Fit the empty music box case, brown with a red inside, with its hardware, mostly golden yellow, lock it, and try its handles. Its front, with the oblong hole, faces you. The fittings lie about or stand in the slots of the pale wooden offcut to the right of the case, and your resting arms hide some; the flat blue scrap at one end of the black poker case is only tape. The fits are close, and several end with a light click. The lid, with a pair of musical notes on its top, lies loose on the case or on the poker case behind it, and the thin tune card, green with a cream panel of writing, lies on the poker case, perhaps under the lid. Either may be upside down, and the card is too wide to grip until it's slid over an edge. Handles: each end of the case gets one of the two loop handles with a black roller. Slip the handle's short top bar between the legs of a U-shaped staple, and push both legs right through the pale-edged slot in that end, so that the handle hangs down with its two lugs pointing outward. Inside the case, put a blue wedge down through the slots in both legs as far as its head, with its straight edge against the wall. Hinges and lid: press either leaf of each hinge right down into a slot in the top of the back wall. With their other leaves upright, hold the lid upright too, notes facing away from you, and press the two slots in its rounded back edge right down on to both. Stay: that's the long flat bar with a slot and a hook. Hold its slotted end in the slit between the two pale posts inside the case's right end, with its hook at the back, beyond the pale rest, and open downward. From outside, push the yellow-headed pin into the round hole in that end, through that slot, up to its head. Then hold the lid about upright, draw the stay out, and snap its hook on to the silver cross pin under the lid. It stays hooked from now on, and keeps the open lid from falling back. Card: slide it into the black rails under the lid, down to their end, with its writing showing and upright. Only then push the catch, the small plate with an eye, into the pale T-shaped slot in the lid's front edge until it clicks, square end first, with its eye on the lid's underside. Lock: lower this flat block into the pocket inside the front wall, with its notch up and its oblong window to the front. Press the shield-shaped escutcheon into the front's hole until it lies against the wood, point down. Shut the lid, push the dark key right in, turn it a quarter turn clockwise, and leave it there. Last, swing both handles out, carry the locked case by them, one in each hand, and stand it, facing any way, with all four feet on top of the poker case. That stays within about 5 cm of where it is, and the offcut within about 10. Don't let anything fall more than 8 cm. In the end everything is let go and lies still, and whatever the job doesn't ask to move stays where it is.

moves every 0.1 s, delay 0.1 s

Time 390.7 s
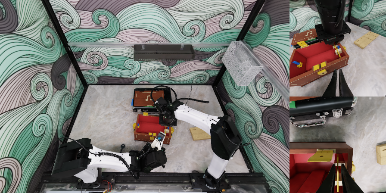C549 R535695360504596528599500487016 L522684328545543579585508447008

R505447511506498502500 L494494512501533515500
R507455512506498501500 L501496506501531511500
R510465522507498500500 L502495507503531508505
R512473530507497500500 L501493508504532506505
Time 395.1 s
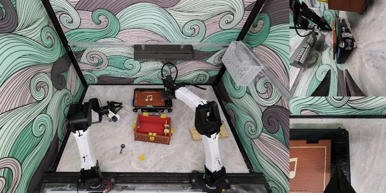C549 R542692415502583556600499498000 L461699399590510541493599492032

L506495491505511497500
L506497490502510497500
L505497490501508498500
L504498492500506498500
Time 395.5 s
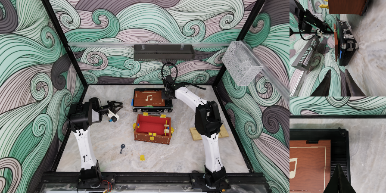C549 R542692415502583556600499498000 L461698398593506536494600497032

L502499495500503499500
L501500498
hold
hold
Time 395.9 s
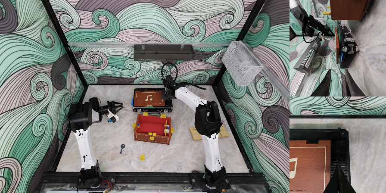C549 R542692415502583556600499498000 L462697397595505532495600498032

hold
R498506499
R496514499
R494518499
R493523498
R491521497
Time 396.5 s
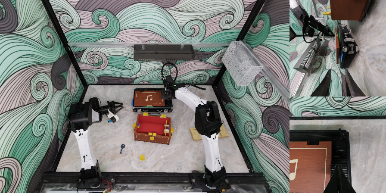C549 R542692416501582558600500498000 L462697397595505532495600498032

R488519497
R489520496
R487520496497500499500
R487520497497500500500
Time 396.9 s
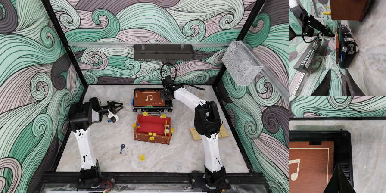C549 R540692416500581559600500499000 L462697397595505532495600498032

R488520498497501500500
R487521498497501499500
R486522498496501499500
R486523497496501499500
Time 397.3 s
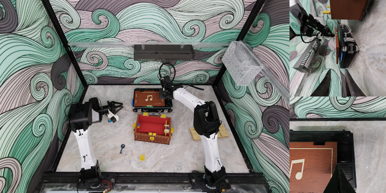C549 R537692417500580560600501499000 L462697397594505533495600498032

R490523496495501498500
R494524494495501498500
R497524494495501498500
R498524494494501498500
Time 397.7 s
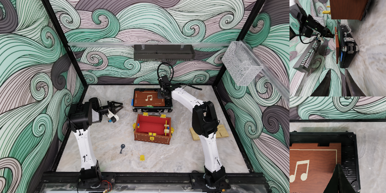C549 R535691417499580560600502500000 L462697397594505533495600498032

R497524494495501498500
R497524494495501498500
R498522494495501498500
R499516495496501498500
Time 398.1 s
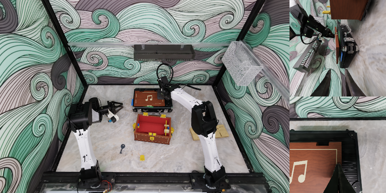C549 R535694417500581559600501499000 L462697397594505533495600498032

R500512495497500499500
R500511495496500499500
R500511495496499499500
R500511496497499499500
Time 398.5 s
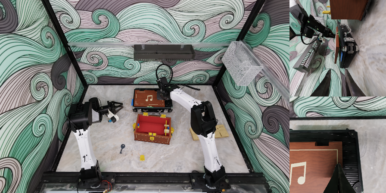C549 R535694417501580559600500498000 L462697397594505533495600498032

R500511496497499499500
R500510496497499499500
R500510496497499499500
R500510496497499499500
R500510496497499499500
R501509496497500499500
R501509496497500499500
R501509496497499499500
R501509496497499499500
R501509496497499499500
R501509496497500500500
R501509496497500500500
R500502497
R500494498499500500500
R506490500
R511486501
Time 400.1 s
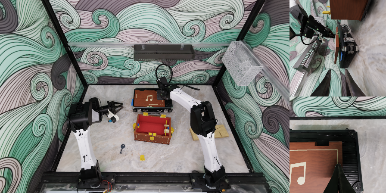C549 R535694417502581559600500498000 L462697397594505533495600498032

R519487502
R524486502499500500500
R524486502
R526490501
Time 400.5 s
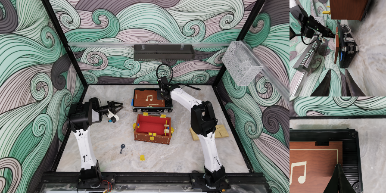C549 R535694417499582558600502499000 L462697397594505533495600498032

R530494501
R529499501500502497500
R528502501500503497500
R526504501499503496500
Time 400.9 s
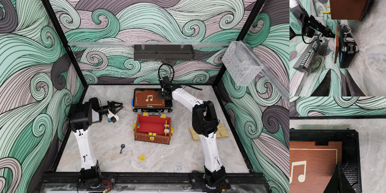C549 R536694417496581558600504501000 L462697397594505533495600498032

R525504500499503496500
R525507500498503495500
R525510500498504495500
R525513499498504495500
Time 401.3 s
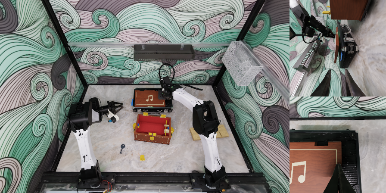C549 R536694418495581559600504502000 L462697397594505533495600498032

R525515499498504495500
R525515498497504495500
R524515498496504495500
R524515497496503495500
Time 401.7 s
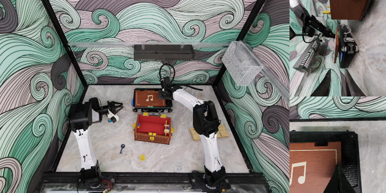C549 R536694418495579561600505502000 L462697397594505533495600498032

R524515497495503495500
R524515497495503495500
R524515496495503494500
R524515496495503494500
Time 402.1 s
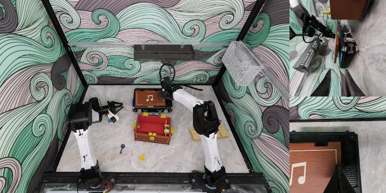C549 R536694418495579561600505502000 L462697397594505533495600498032

R524515496495504494500
R524515496495504495500
R524515496495504495500
R524515496495504495500
R524515496495504495500
R524515496495504495500
R500500500500500500500
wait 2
R505501500
R505501500
R505501500
R505501500
R505501500
R505501500
R505494500
R505486500
R505478499
R505471499
R505471500
R504471503504501501500
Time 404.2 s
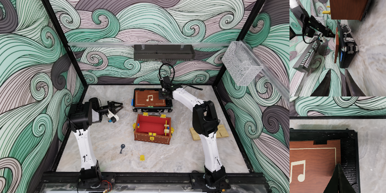C549 R536694417496582557600503502000 L462697397594505533495600498032

R509471506505500500500
R513471509505500500500
R516472508504500499500
R514472509505500500500
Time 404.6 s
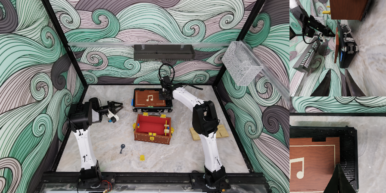C549 R537695415497584554600502502000 L462697397594505533495600498032

R515472510506500500500
R515472511506500499500
R518472511506500499500
R520472511506501498500
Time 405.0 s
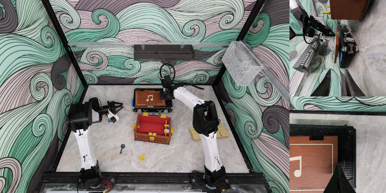C549 R539695415497585552600501504000 L462697397594505533495600498032

R520472511506501498500
R513470512507500499500
R508469513508500500500
R505467514510500501500
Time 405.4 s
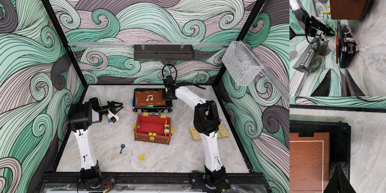C549 R543696414500587549600498503000 L462697397594505533495600498032

R505465515511500502500
R505464516511500502500
R505464515511501502500
R504465515511501502500
